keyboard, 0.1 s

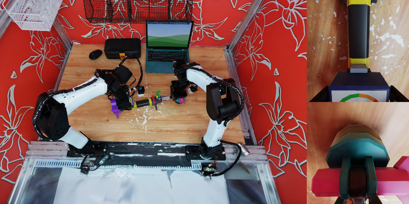R 121 818 456, -25 97 -6, 22 0 -98, 28. L -129 772 395, 24 97 6, 23 0 -97, 80. Camera 869, 1 89 46, 100 -1 0

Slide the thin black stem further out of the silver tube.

R> s1 x23 L> x26
